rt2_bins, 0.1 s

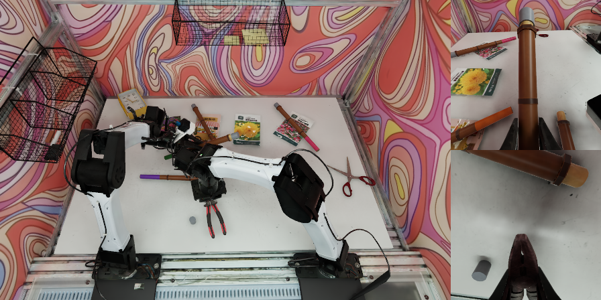R 204 62 61, -1 3 -100, 24 -97 -3, 25. L 375 96 124, -1 -96 -29, -100 1 -1, 19. Camera -144 14 854, 57 -1 -82, -1 -100 1

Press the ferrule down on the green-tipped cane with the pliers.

0 132 118 132 140 128 128 255 128 128 128 128 128 128 255
